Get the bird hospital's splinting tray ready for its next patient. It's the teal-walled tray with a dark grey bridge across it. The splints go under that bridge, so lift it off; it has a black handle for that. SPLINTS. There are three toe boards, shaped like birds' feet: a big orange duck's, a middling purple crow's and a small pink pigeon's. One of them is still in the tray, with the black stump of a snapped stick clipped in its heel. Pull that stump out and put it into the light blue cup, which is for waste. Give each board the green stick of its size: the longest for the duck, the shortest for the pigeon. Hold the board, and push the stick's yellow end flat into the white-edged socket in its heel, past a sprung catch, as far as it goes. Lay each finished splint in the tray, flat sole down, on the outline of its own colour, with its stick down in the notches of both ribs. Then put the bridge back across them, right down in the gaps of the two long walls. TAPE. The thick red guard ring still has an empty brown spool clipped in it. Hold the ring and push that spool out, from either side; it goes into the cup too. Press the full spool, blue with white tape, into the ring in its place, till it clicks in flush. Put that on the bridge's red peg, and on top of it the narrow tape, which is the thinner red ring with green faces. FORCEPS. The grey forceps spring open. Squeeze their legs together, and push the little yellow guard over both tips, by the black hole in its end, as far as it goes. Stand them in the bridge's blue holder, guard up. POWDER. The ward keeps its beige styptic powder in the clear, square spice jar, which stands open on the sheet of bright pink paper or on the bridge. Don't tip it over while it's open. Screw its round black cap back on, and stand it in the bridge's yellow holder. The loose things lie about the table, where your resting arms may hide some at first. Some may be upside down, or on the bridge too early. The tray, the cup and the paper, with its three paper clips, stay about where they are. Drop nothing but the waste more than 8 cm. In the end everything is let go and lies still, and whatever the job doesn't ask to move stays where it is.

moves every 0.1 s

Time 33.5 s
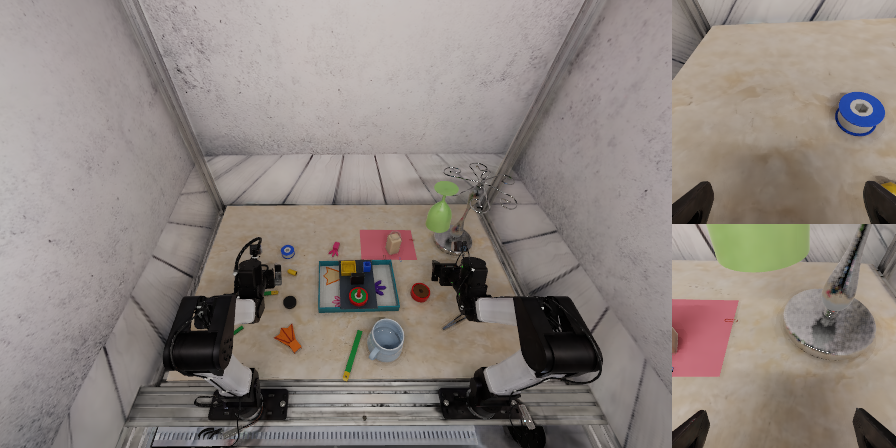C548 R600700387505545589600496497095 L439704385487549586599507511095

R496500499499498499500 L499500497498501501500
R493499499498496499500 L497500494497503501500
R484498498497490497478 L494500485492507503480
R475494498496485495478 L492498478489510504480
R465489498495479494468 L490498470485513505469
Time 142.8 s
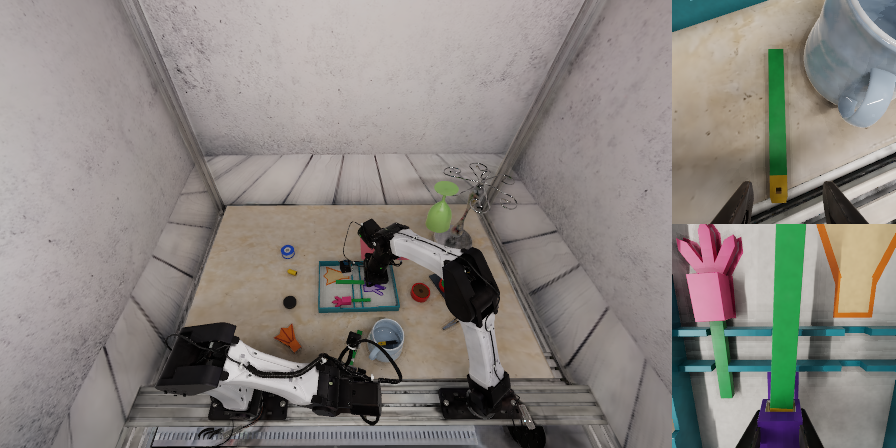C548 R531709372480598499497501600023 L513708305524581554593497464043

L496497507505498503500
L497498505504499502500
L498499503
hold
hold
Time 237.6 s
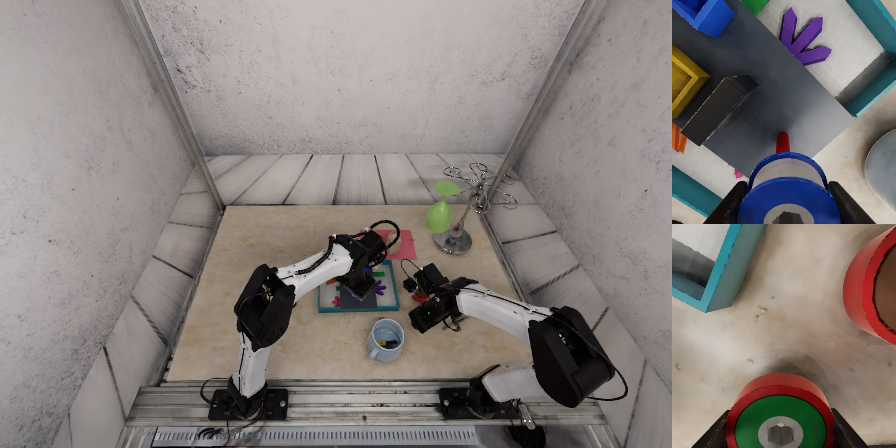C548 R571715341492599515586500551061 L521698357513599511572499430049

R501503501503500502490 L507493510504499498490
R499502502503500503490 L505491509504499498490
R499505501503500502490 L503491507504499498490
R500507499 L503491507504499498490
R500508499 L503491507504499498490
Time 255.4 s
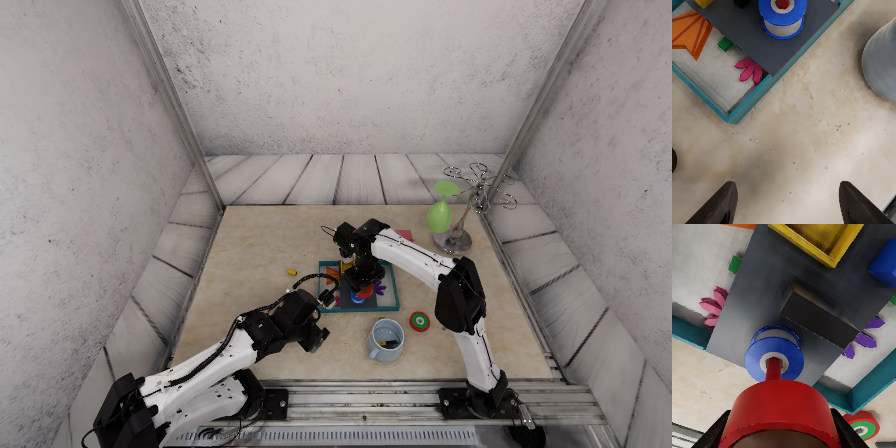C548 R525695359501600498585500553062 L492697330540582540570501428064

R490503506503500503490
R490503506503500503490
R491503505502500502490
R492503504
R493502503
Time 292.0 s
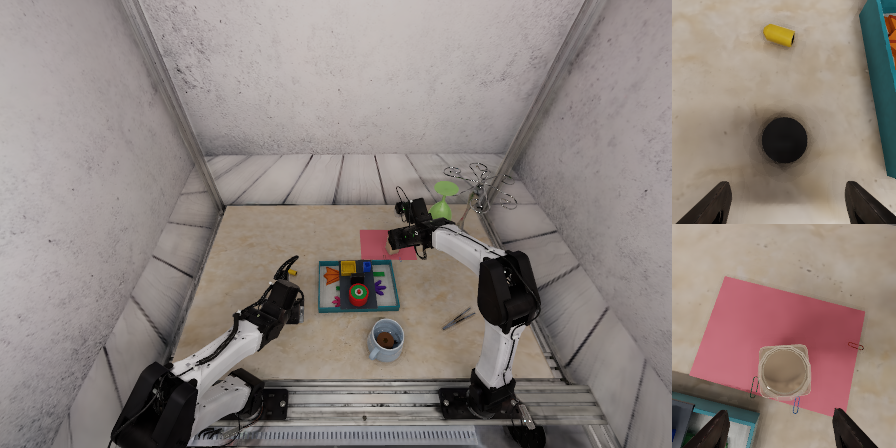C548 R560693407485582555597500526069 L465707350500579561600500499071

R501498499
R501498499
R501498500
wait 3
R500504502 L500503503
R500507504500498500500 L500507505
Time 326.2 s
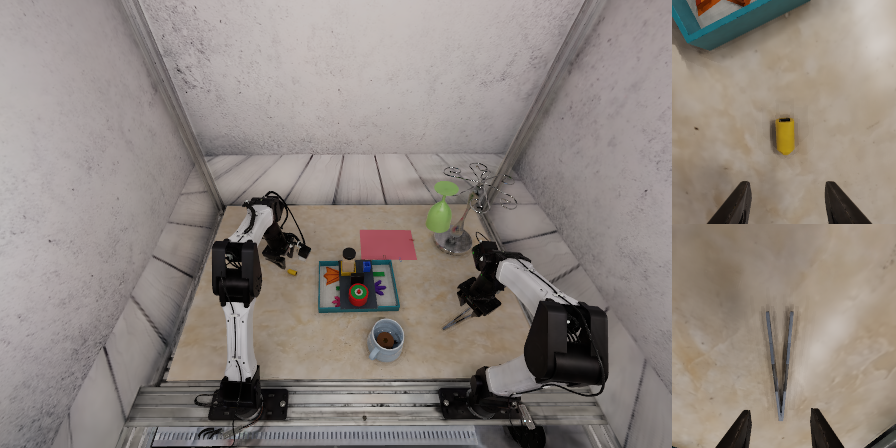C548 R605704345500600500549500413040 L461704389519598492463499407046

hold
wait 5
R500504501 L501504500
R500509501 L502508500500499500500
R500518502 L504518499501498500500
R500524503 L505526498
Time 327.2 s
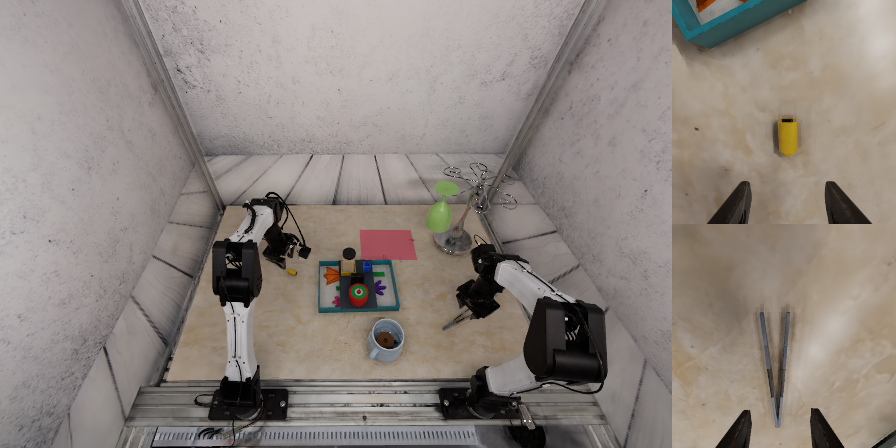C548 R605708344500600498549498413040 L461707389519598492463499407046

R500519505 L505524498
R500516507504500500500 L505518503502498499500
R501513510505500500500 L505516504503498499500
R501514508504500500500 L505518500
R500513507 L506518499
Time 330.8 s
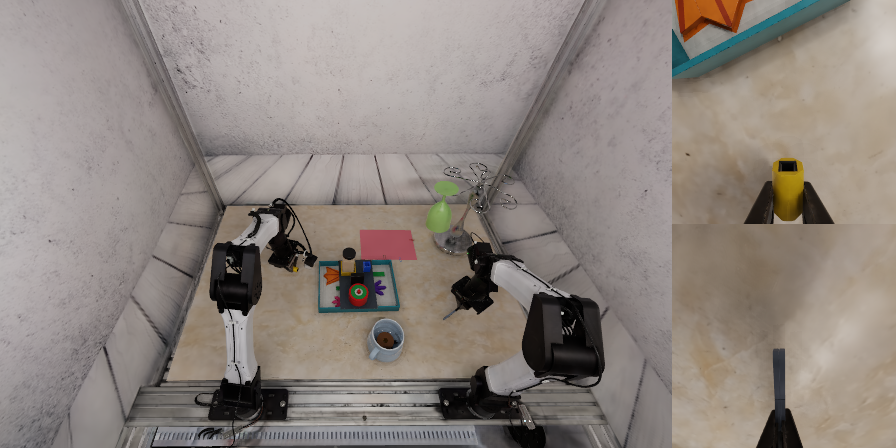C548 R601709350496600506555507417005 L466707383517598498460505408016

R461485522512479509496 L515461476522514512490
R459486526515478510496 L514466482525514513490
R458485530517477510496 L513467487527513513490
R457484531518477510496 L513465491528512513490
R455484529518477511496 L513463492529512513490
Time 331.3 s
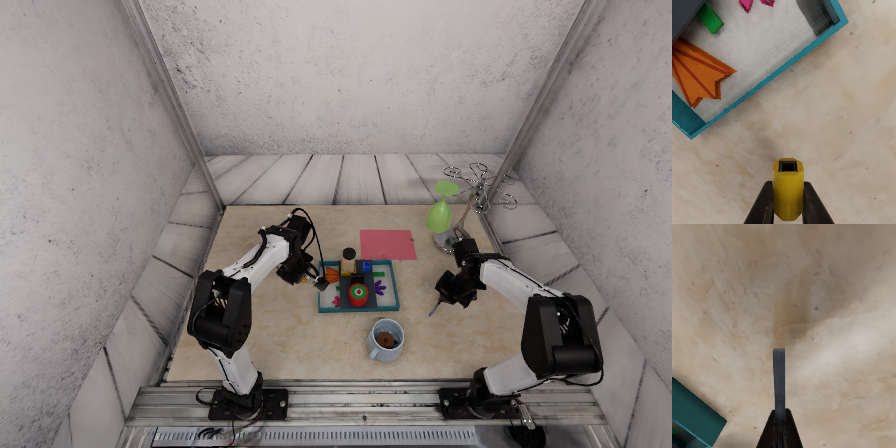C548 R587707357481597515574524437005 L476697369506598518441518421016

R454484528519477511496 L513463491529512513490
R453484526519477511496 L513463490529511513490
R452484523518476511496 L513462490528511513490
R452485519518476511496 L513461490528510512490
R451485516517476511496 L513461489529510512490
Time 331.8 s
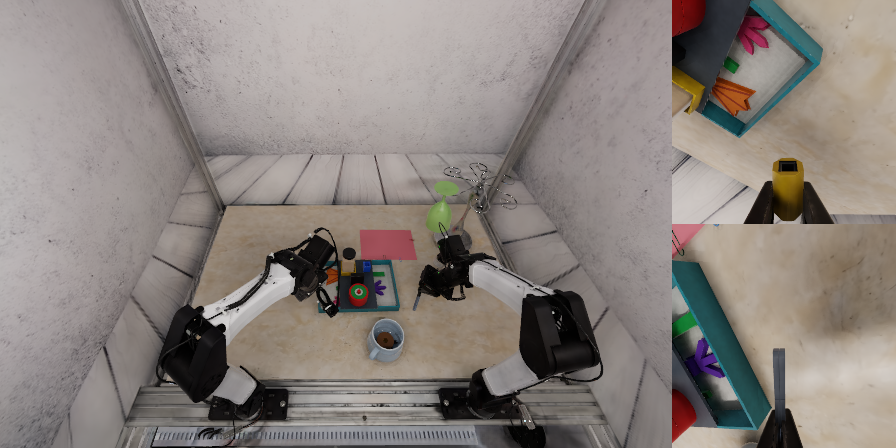C548 R571704363464590524584542466005 L485688357500590543423527443016

R451484513518476511496 L512461488529509511490
R450484510518476512496 L512460488529509511490
R451484506518476512496 L512459488529508510490
R451484503518476512496 L512458488529507510490
R451484500518475512496 L510460489528506509490
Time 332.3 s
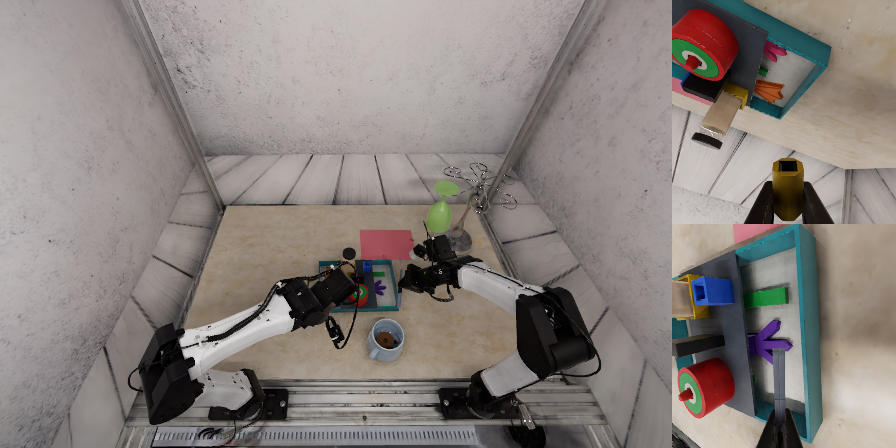C548 R554701365447580527583556499005 L494679346501575566409528469016

R451483498518475512496 L509461490527505507490
R452482496518475513496 L503466496522501505490
R452481493518476513496 L499470501518499502490
R453481490518476513496 L495475506514496500490
R453480488519476513496 L494478508511495499490
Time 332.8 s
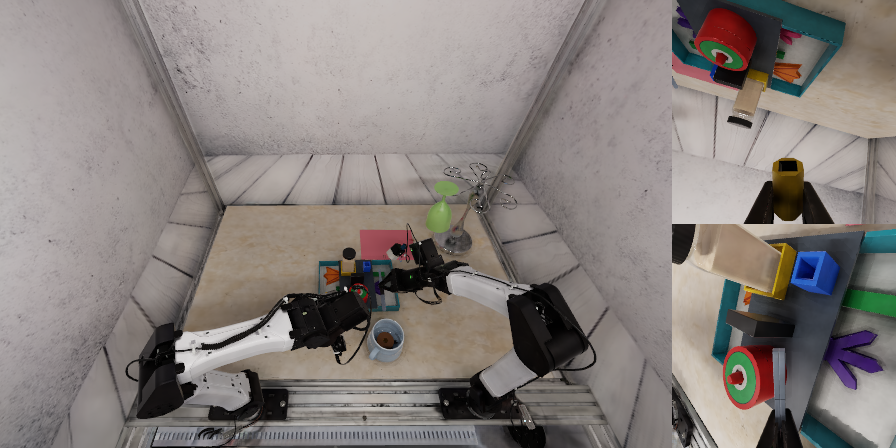C548 R538698363431569522572562531005 L498674342502564577405525481016

R455480486519476514496 L494480508509495498490
R457480484519476514496 L495482507508496497490
R458479481519476515496 L496483506507497497490
R459479479519475515496 L496483506507497497490
R460478476519475516496 L497485505506497497490
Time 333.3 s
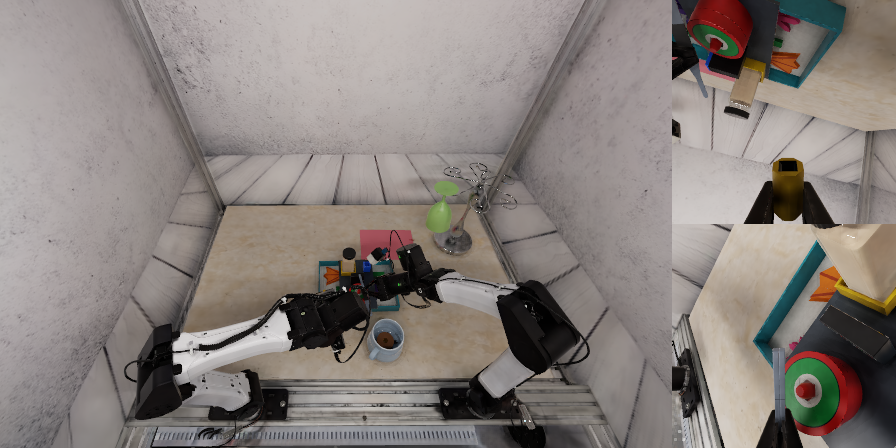C548 R523695356418556511551562560005 L496672343500561579405525480016

R462478475519476516496 L499488504505498497490
R464479471519476516496 L501492503503499498490
R465479470519476517496 L502494502
R469480470519477516496 L502496501
R474481472517479516496 L502497501
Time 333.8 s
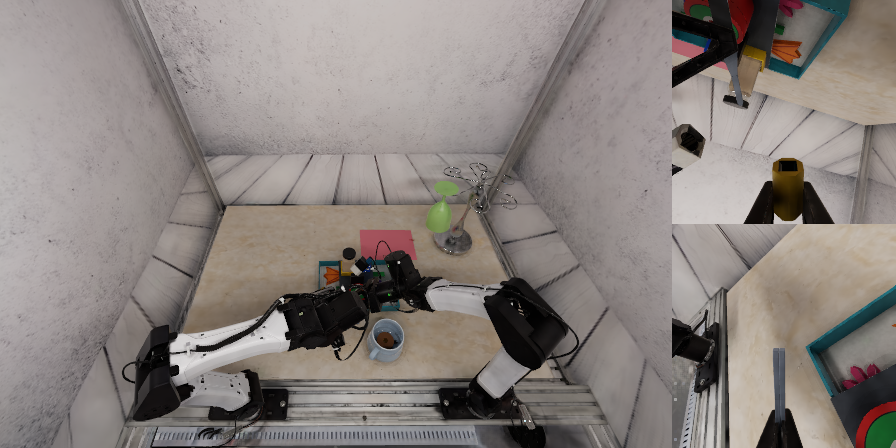C548 R512692346410543496523555580005 L496670343499558581406527480016

R479482475515482514496 L502497500
R482483478513485513496 L502498500
R485485480511487511496
R488487482510489510496
R490488484508490509496
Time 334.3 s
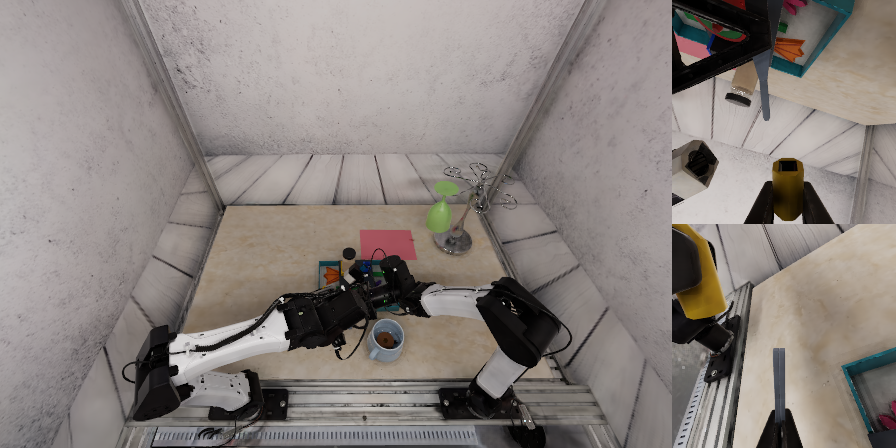C548 R507690340407535487506547588005 L496669344500558582406528480016

R491489485507491508496
R492490487506492507496
R492490487506492507496
R493491486506492507496
R494492487505493506496
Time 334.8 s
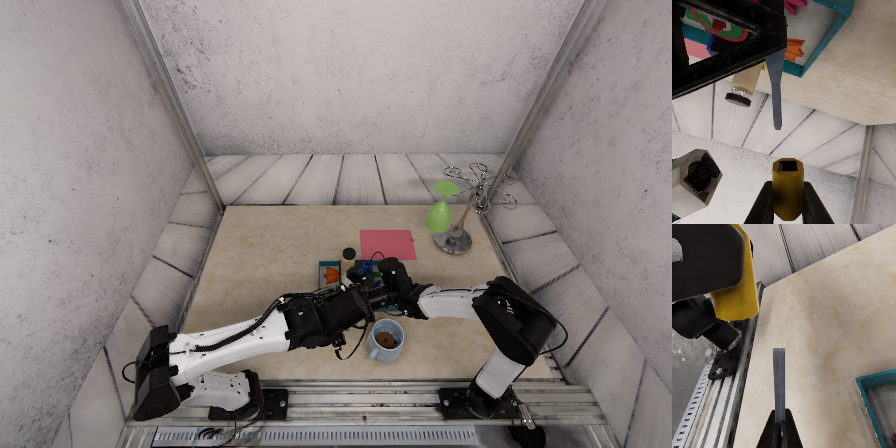C548 R505689337406531483498543590005 L496669344500558582406528480016

R495492489504494505496
R496492492504495504496
R496492493503496504496
R496492493503496504496
R496492493502497504496
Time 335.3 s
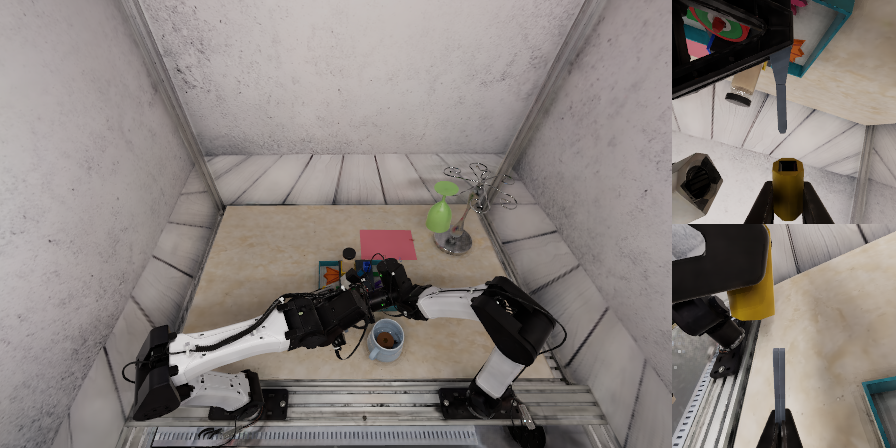C548 R504689336406530481495542591005 L496669344500558582406528480016

R497493494502497503496
R499495497501498502496
R500497499
R500498500
hold
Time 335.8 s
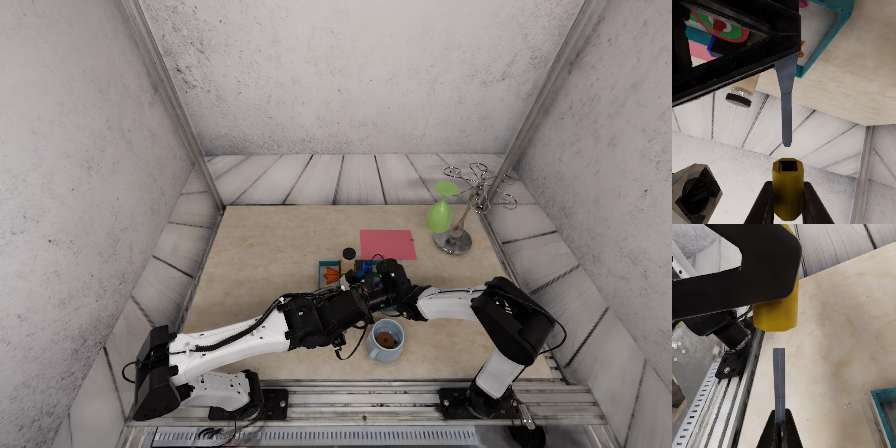C548 R503688335406528479492541591005 L496669343500558582406528480016

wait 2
R500498501
R499497501
R498495503501500501496
R497493504
R496491505502500502496
R495489506503500502496
R494488507503500503496
R494487507503500503496
R495489506502500502496
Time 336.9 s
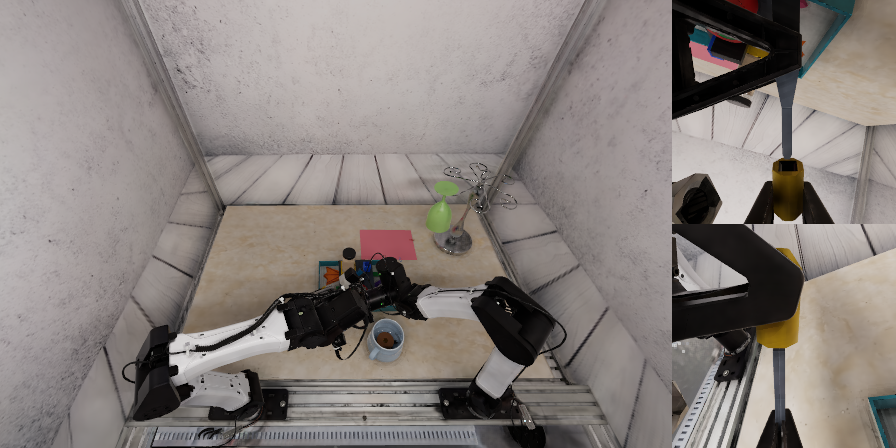C548 R503686335406527480491539592005 L496669343500558582406528480016

R495491505
R496491505
R496492504500500501496
R495488504498499501496
R495485504497498501496 L500501500
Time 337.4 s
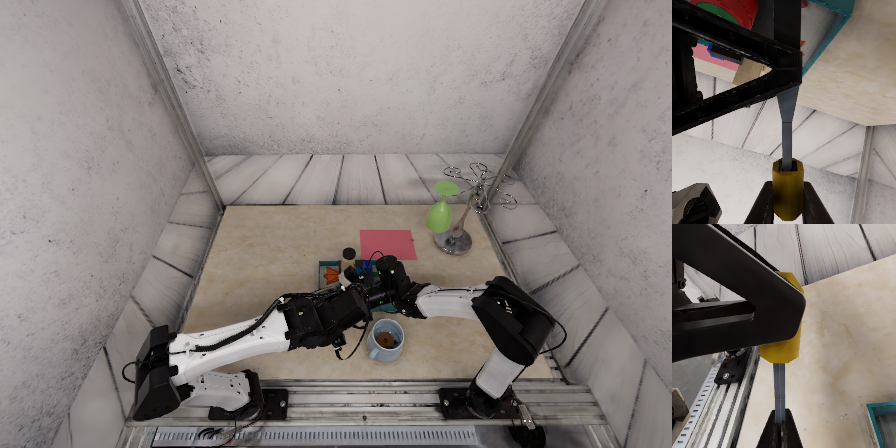C548 R502684336406526479490538592005 L496669343500558582406528480016

R494482506498498501496 L501503499499501500490
R494481506499499502496 L501505498498501500490
R495482506 L501506497497501501490
R496482506500500502496 L501507497497501501490
R496483506 L501506497497501501490
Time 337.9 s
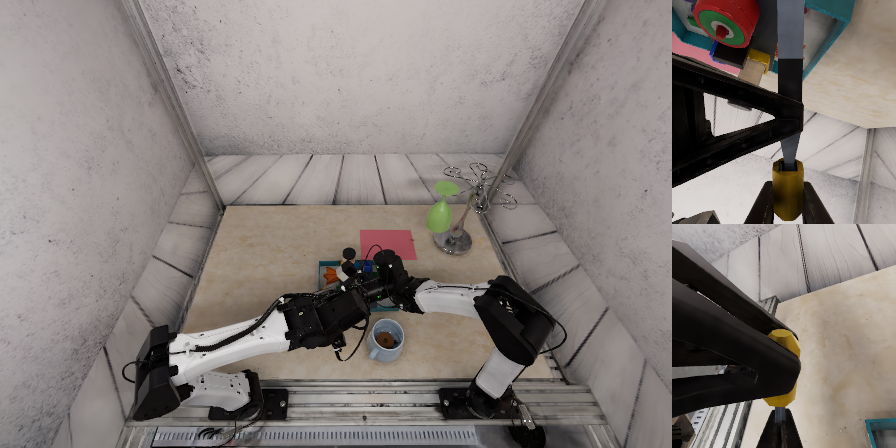C548 R500680338406524478489538592005 L497670343501559581406528481016

R497486505 L500506498
R497485506501500502496 L500506498
R497486505 L500506498
R497487505 L500505498
R498489505501501501496 L500503499499500500490
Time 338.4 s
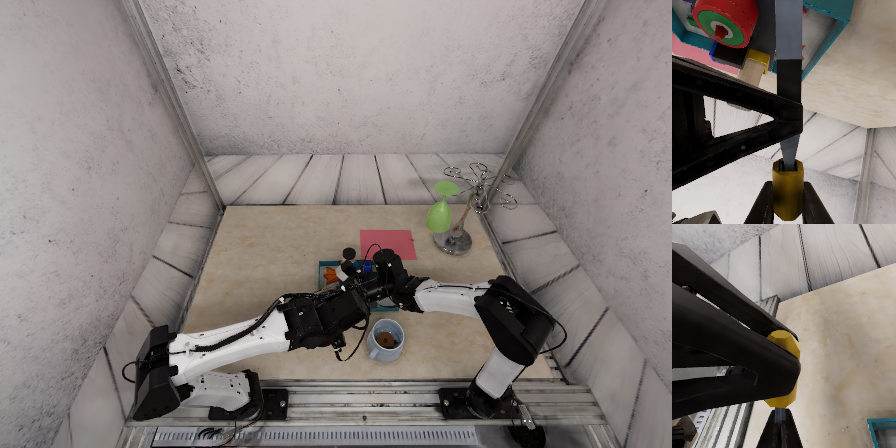C548 R500680337406525477488539591005 L497670343501559581406527481016

R499492504499501500496 L499501501500499500490
R499493504 L499500501
R499494504 L498498502502499500490
R499496503498501499496 L498496503
R499496503 L498497503
R499496503 L498497503
R499495503 L498497503
R499495503 L498497503
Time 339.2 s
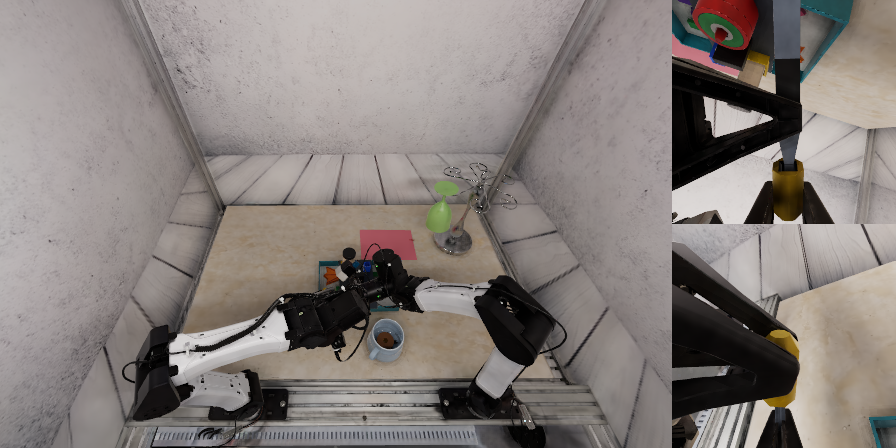C548 R500680337406525477488541591005 L497670343501560580406527481016

R499496503 L499497503
R499496503 L499497502
R499497503 L500497502
R500497503 L500498501
R500498502 L500498501
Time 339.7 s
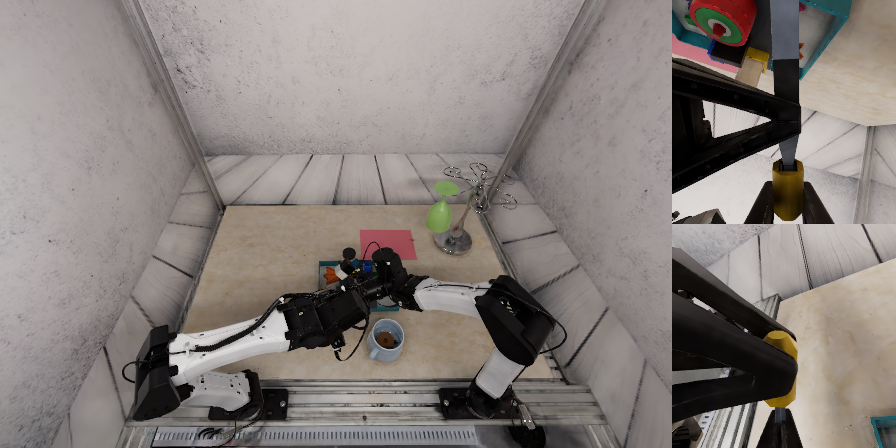C548 R500680337406526476489542590005 L496669343500559581405527481016

R500498502
R499498501
R500498501
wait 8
L501501500500500500522
L501501500500500500522
L501499496500500500518
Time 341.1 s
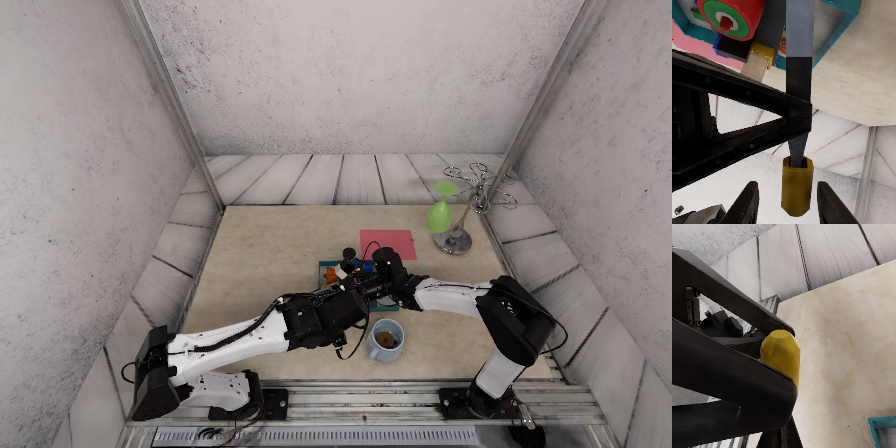C548 R500679338406526477490542590005 L497668344502557582406530481036

L498498492
R501499499 L496492483
R503498499 L494486476
R513491501502501502496 L492480472499497502500
R523486503504503502496 L488480472500496503500
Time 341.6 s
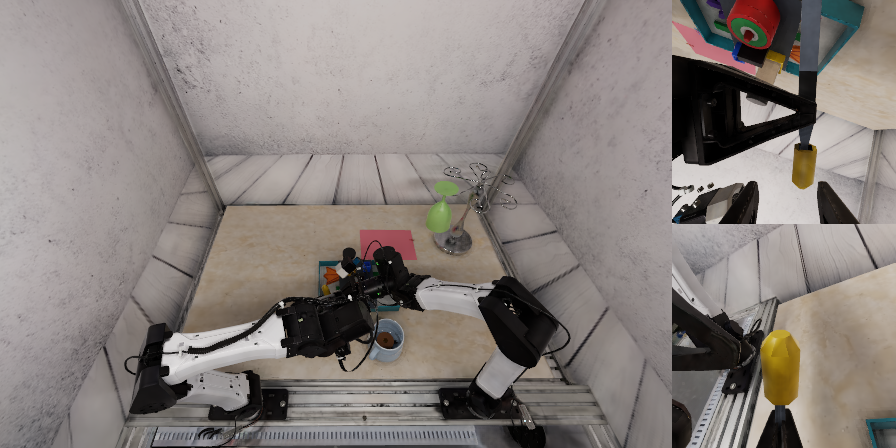C548 R501677339405525479490540591005 L500663336507558581407532484036

R534483507506505503496 L485486480500495505500
R539486509506505502496 L483493487500495507500
R537491508505504501496 L484498493501495507500
R536497511504504501496 L486499496501496506500
R535501513505504502496 L490498498502497505500
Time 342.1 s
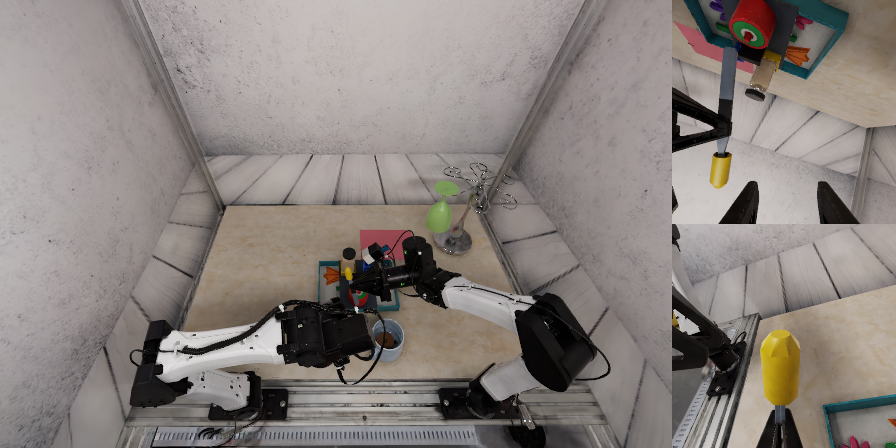C548 R515667346402520494499527596005 L498661331505559580407532482036

R535503515505505502496 L491498500502497505500
R532504520506505503496 L492497501502497505500
R528503524509505504496 L493497501502498505500
R524504526510505505496 L494498501502498505500
R519511530510505505496 L494498500501499504500
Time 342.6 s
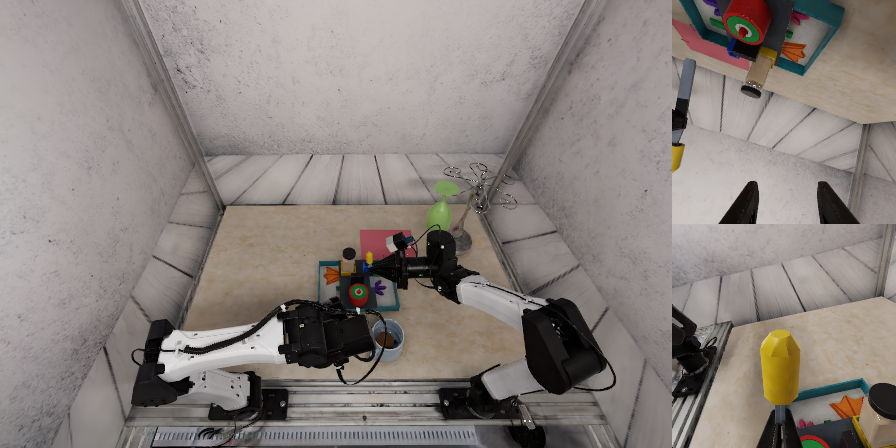C548 R528664358401515508511515598005 L497660331502558581407530481036

R515519534509506505496 L496499500501499503500
R513522536508506505496 L497499500
R509523537508506505496
R505522538509507505496
R502521537509507505496
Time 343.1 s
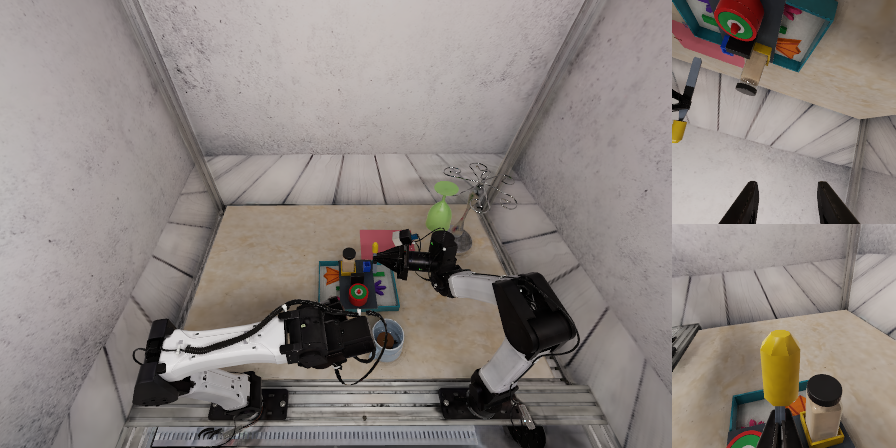C548 R532672372402508518519505598005 L496660331500558582406528480036

R501513529507505504496
R500508527507505504496
R499507525507505504496
R498512524505505503496
R498517521502505502496
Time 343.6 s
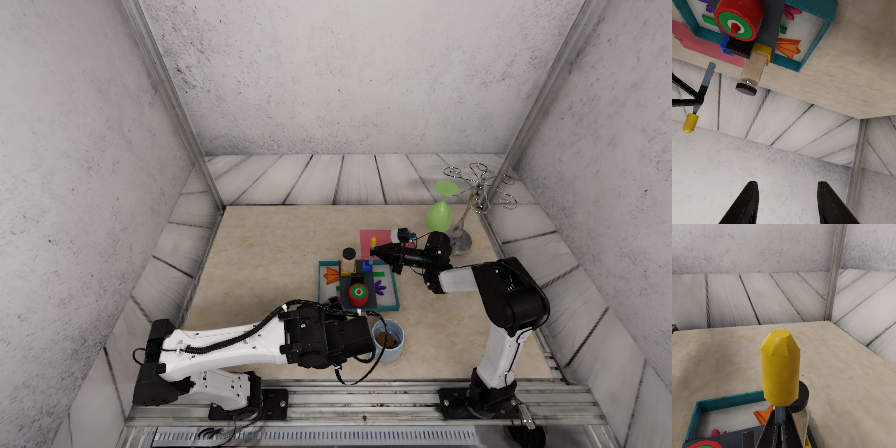C548 R531675381403502523523496597005 L496660331500558582406528480036

R499515518501504501496
R499512516500504501496
R499511512499503501496
R499514510498503501496
R498516510498502500496
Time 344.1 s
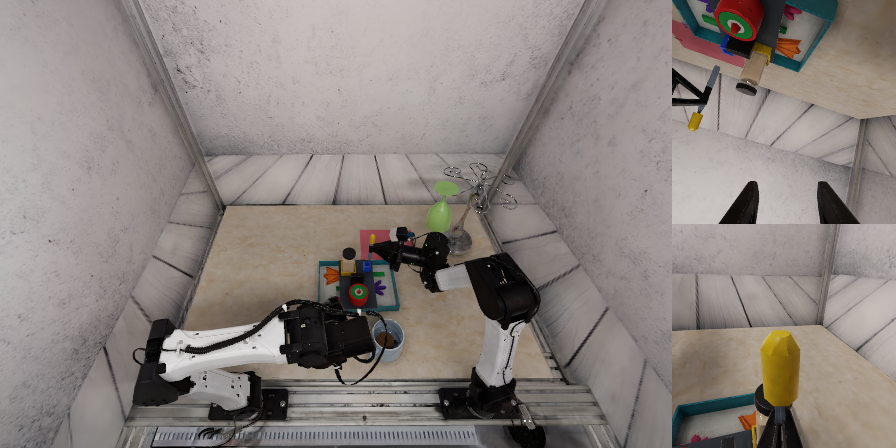C548 R531676385403499526526493596005 L496660331500558582406528480036

R498518512497503500496
R498518513497503500496
R498516510497503500496
R499515508497502500496
R499514505496502500496
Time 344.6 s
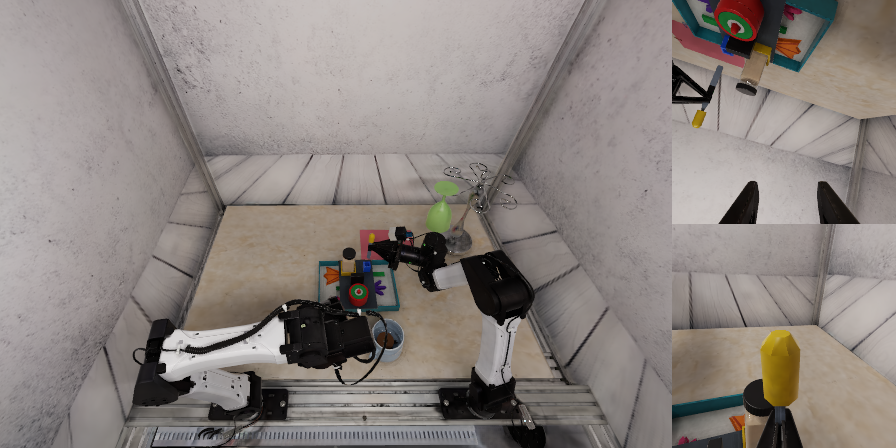C548 R531677387404498527527492596005 L496660331500558582406528480036

R499514505496501500496
R499514504496501499496
R499515504496501499496
R500513503496501499496
R500509502497501500496
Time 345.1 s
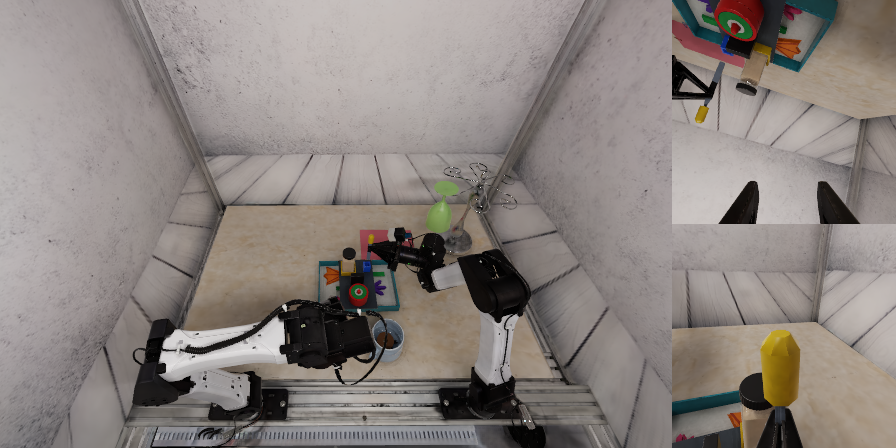C548 R531680388404499528528494596005 L496660331500558582406528480036

R500504501
hold
hold
hold
hold
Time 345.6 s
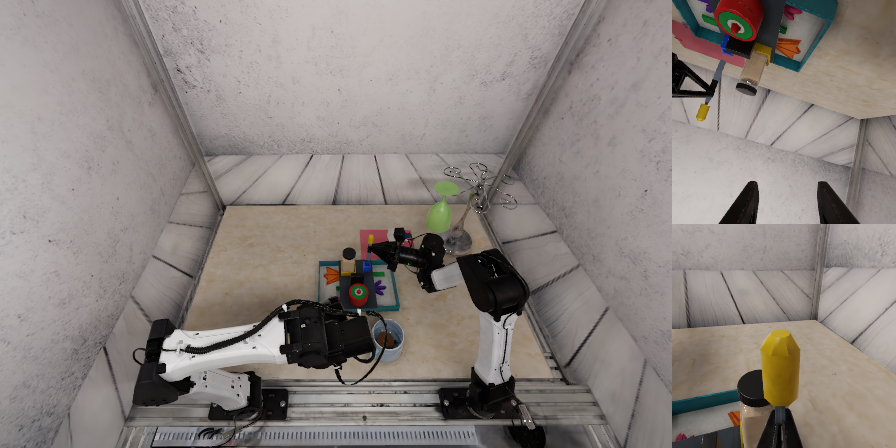C548 R531681388404499529529495596005 L496660331500558582406528480036

R499501499
R499504499
R499507499
R499510498500499500496
R499510498
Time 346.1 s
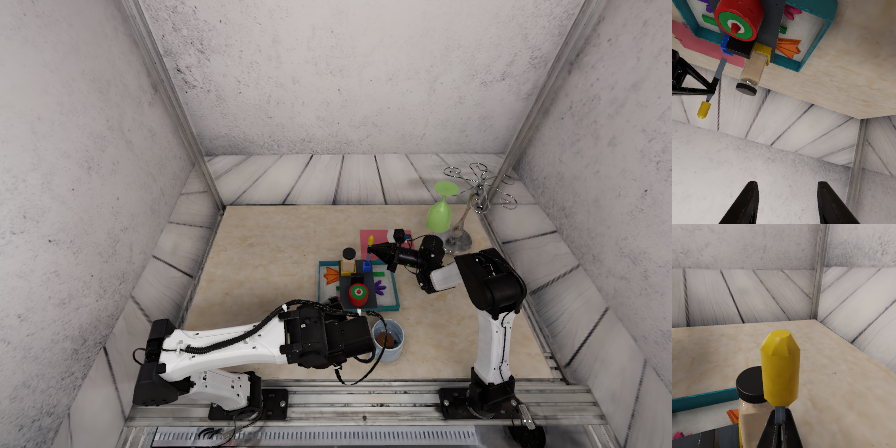C548 R531682389404499529529495596005 L496660331500558582406528480036

R499509497
R499506497501498500496
R499504496
R499503496
R499501496
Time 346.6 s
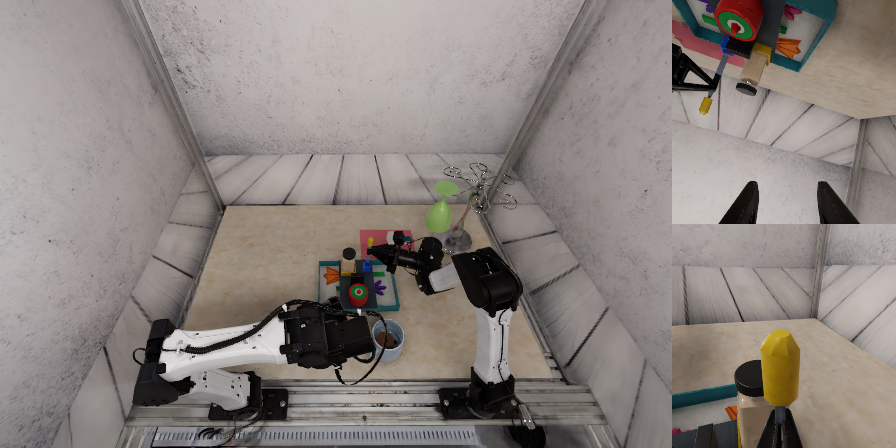C548 R531684389404498529529494596005 L496660331500558582406528480036

R499501496
R499501496
R499502497
R499502497
R499502498
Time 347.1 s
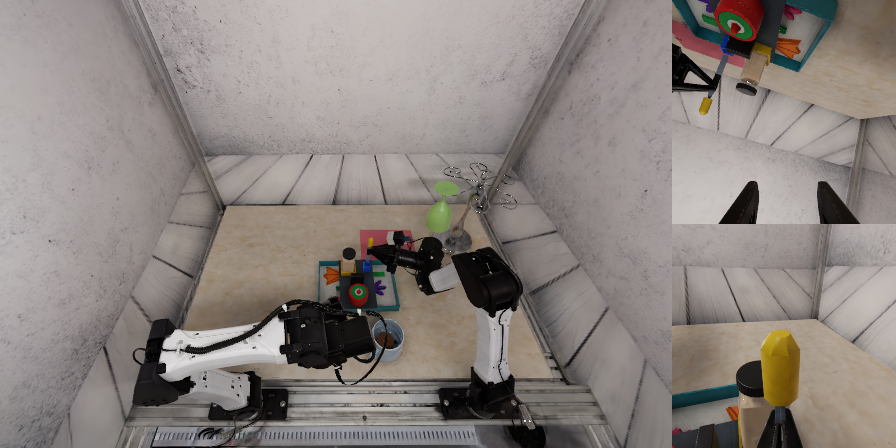C548 R530684388404498528528494596005 L496660331500558582406528480036

R500502498
R500502499
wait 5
R500500499
R500500498
R499500498
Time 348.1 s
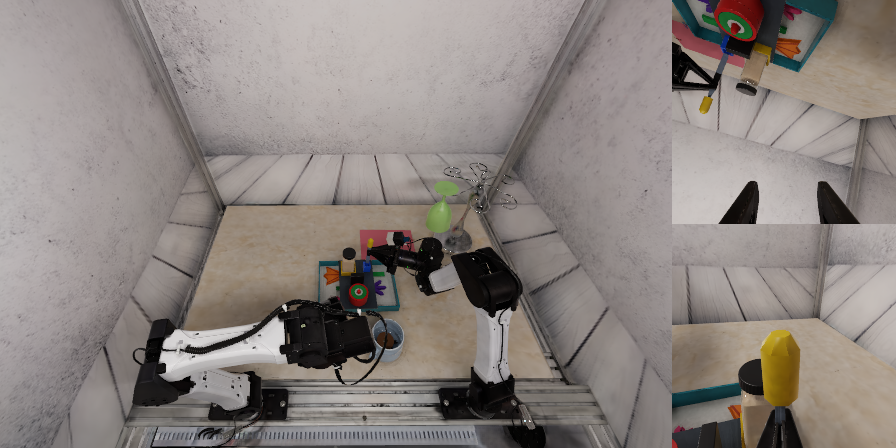C548 R530685388404499527527494596005 L496660331500558582406528480036

R499500498
hold
hold
R501498500
R501498500
R501497500
R500497500
R500497501
R500497500
R500497500
R500497500
R500497500
R500498500
R500498500
R500498500
R500498500
R500498500
R500498500
R500498500
R500498500
R500498500
R500498500
R500498500
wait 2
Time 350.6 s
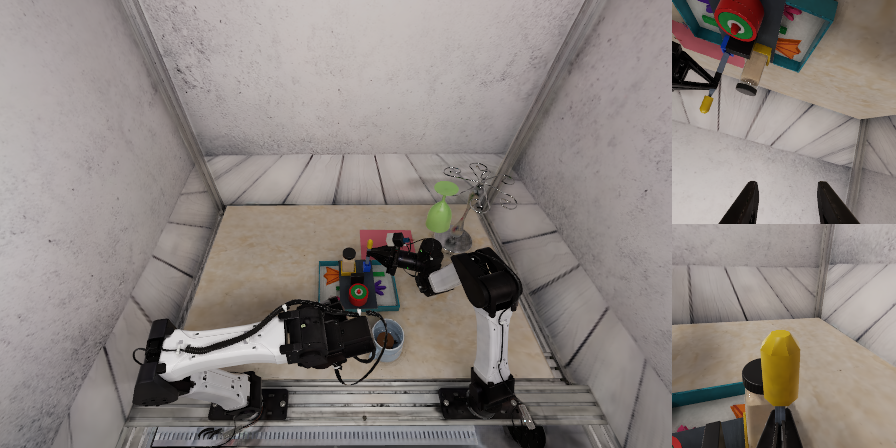C548 R530685387404499527527495596005 L496660331500558582406528480036

hold
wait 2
R500502500
R500503500
R500505500499500500496
R500508500498500499496
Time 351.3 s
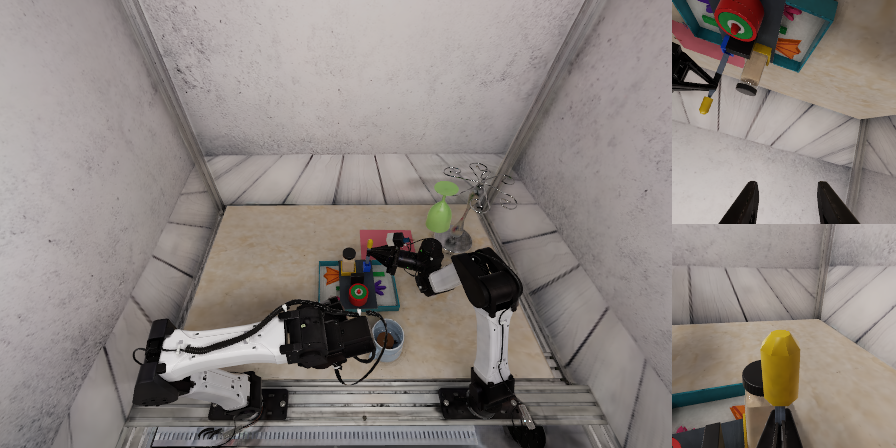C548 R530684387404498527527494596005 L496660331500558582406528480036

R500510500
R500510500497500499496
R500513501496500499496
R500516501496500500496
R500516501496500500496
R500519501496500500496
